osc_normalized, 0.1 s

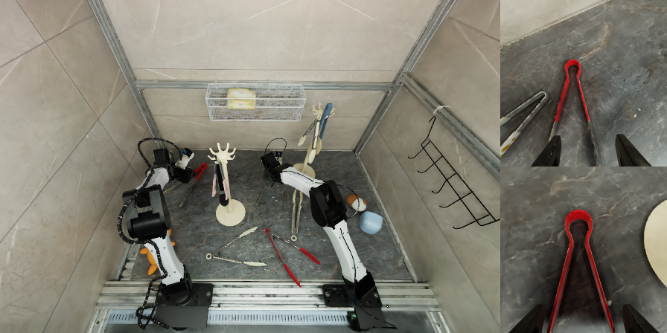R 542 -67 33, 61 -14 -78, -20 -98 2, 70. L 497 363 110, 62 -32 -72, -48 -87 -3, 49. Camera -114 72 885, 64 0 -77, 1 -100 1

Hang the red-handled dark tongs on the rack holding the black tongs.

[0.010, 0.000, -0.015, 0.000, 0.000, 0.000, -0.50, 0.030, 0.012, -0.034, 0.005, 0.017, -0.005, -0.06]
